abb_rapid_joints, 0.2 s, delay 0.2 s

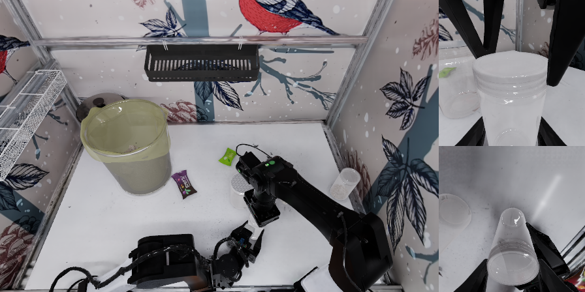R joints 32 85 69 -75 0 98, 214 -175 128, 0 1 -100, -92 -39 -1, 55. L joints -80 138 56 80 -46 -1, 203 -168 57, 83 -56 -1, -56 -83 1, 54. Camera -128 -56 873, 65 0 -76, -1 -100 -1
T_ROB_R: MoveAbsJ [31.6,84.7,69.3,-74.5,0.4,98.3], vmax, fine, tool0;
T_ROB_R: g_MoveTo 54.6;
T_ROB_L: MoveAbsJ [-80.1,138.3,56.3,80.5,-45.9,-1.4], vmax, fine, tool0;
T_ROB_L: g_MoveTo 53.8;

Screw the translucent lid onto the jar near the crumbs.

T_ROB_R: MoveAbsJ [31.8,84.3,68.4,-73.7,0.2,118.5], vmax, fine, tool0;
T_ROB_R: g_MoveTo 39.8;
T_ROB_L: MoveAbsJ [-80.3,138.3,56.3,79.8,-45.9,-1.4], vmax, fine, tool0;
T_ROB_L: g_MoveTo 40.6;
